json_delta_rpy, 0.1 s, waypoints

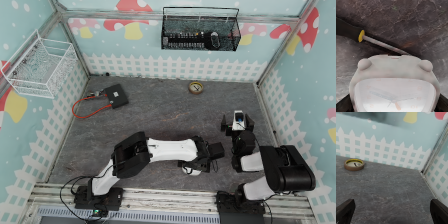R 360 -300 152, 100 -7 -7, -5 -97 23, 94. L 152 -102 43, 15 -3 -99, -15 -99 1, 94. Camera -130 19 875, 57 1 -82, 5 -100 2

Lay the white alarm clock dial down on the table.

{"left": {"position": {"x": 2.3, "y": 1.1, "z": -2.4}, "rotation": {"roll": -0.4, "pitch": -0.2, "yaw": -0.7}}}
